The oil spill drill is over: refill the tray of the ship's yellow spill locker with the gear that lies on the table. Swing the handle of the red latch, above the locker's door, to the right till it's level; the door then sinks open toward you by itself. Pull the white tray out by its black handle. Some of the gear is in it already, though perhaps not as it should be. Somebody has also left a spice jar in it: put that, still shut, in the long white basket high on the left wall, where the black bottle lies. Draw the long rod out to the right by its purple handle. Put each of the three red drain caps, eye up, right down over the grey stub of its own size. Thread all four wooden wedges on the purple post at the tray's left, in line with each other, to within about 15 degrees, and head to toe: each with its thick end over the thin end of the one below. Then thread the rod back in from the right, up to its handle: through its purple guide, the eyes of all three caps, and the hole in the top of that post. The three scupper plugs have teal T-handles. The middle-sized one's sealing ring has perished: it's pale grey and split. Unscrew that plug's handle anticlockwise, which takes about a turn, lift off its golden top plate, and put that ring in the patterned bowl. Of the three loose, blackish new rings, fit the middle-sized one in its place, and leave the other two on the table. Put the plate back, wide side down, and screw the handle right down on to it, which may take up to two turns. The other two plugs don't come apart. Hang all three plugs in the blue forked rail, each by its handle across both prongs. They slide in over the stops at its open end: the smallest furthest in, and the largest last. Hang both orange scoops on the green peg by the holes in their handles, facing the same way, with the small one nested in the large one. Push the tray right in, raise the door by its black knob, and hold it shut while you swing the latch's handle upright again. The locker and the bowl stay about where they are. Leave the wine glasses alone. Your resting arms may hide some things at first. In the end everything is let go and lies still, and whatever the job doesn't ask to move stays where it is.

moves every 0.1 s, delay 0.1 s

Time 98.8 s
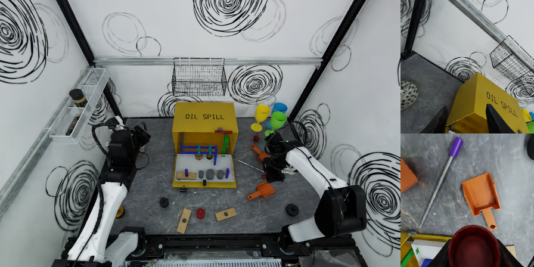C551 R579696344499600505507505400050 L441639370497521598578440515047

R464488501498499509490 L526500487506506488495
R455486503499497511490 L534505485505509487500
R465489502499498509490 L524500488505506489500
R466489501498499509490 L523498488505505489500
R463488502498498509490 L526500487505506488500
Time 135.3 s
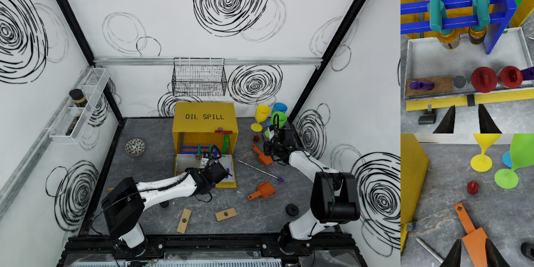C551 R590698390496573568600498507031 L505694347503578563599504490028

R500501537510507500500 L468486487494508499500
R499502541510507500500 L459487484492509500500
R499502533508506500500 L470487487494507499500
R499502530508505499500 L472487486494508499500
R499501530508505499500 L470489484493509499500
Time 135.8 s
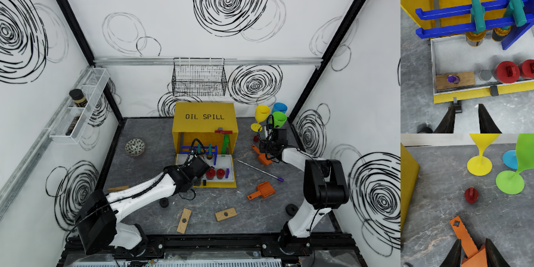C551 R590704398500571570600499501031 L491689345505580560599504486028

R499503533508506499500 L462488482492510500500
R499501527507505499500 L472488485494508499500
R499501525507505500500 L474488484495510498500
R499500525507505500500 L472491483493511498500
R499502529507505500500 L464489483493511498500
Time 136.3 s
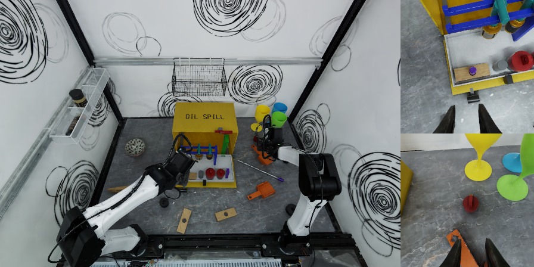C551 R590708405502569572600499497031 L478685343507583555598504480028

R499504527507504499500 L463485483494512498500
R498505525506504499500 L466485481494513497500
R498503523506504499500 L468486481494514497500
R498501521506504499500 L470484483495513496500
R498500518505503499500 L471479486497513496500
